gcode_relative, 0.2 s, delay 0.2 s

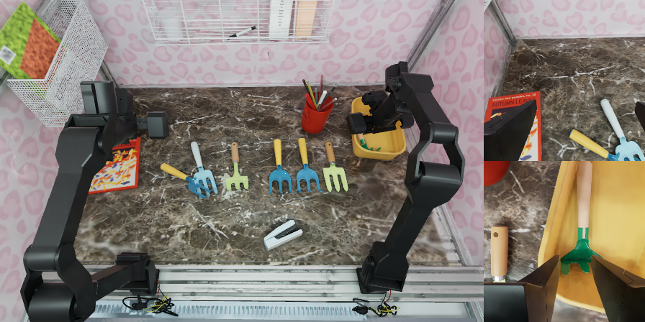R 428 -369 101, 18 2 -98, 12 -99 0, 28. L 347 300 272, 76 0 -65, -1 -100 -2, 85. Camera -105 23 813, 52 2 -86, 0 -100 -2

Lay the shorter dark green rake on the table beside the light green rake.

T1 G91 G1 X1.0 Y-0.2 Z0.3 A0.0 B0.0 C0.0 S28.9
